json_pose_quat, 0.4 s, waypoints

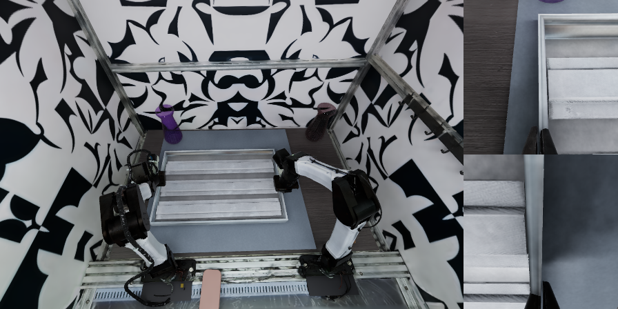R 307 -181 38, 0 0 -100, -1 -100 0, 2. L 412 408 42, 73 0 -69, -1 -100 -1, 2. Camera -101 72 880, 60 -2 -80, -3 -100 0
{"right": {"position": [0.307, -0.181, 0.038], "rotation": [0.000, -1.000, 0.005, 0.001], "gripper": 0.002}, "left": {"position": [0.412, 0.408, 0.042], "rotation": [0.004, -0.918, 0.005, -0.396], "gripper": 0.002}}

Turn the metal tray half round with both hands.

{"right": {"position": [0.307, -0.181, 0.056], "rotation": [-0.001, -1.000, 0.005, -0.002], "gripper": 0.044}, "left": {"position": [0.409, 0.407, 0.043], "rotation": [0.001, -0.922, 0.003, -0.387], "gripper": 0.041}}
